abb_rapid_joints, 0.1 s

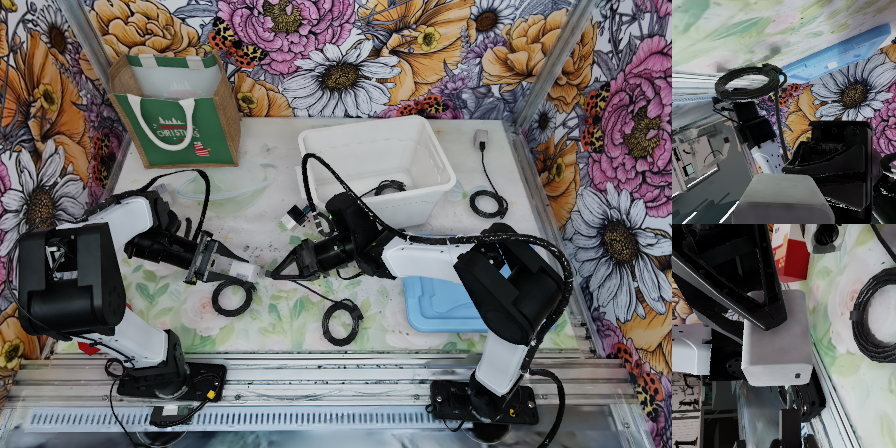R joints 47 104 55 16 -56 46, 184 111 135, -29 90 -32, 36 -20 -91, 8. L joints 12 88 47 -77 62 -37, 187 189 135, -5 -91 -40, 92 -20 35, 34. Camera -162 -7 844, 55 2 -83, 6 -100 2
T_ROB_R: MoveAbsJ [47.2,104.3,55.4,15.7,-55.6,46.4], vmax, fine, tool0;
T_ROB_R: g_MoveTo 8.1;
T_ROB_L: MoveAbsJ [11.6,87.8,46.9,-77.1,62.2,-37.1], vmax, fine, tool0;
T_ROB_L: g_MoveTo 34.1;

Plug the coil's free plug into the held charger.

T_ROB_R: g_MoveTo 0.0;
T_ROB_L: MoveAbsJ [10.1,87.5,47.8,-77.1,62.9,-38.0], vmax, fine, tool0;
T_ROB_L: g_MoveTo 0.0;
